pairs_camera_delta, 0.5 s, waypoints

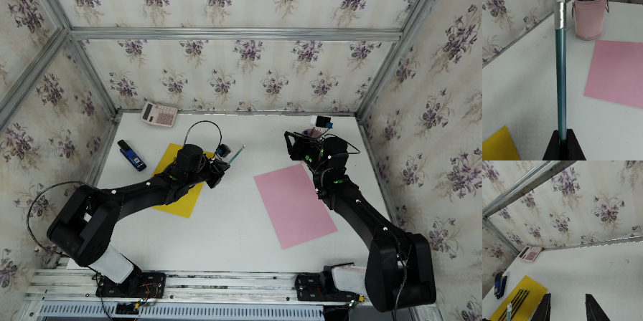R 161 -80 806, -43 -64 63, 82 1 57, 30. L -53 20 880, 65 -18 74, 58 74 -34, 4. Camera 868, 1 -57 -82

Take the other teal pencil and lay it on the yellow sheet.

R: position x=+89 y=-33 z=+90 rotation rx=-25.9 ry=+9.1 rz=-12.8 grip=+1 | L: position x=-105 y=+11 z=+41 rotation rx=-29.7 ry=-27.2 rz=-19.5 grip=-4
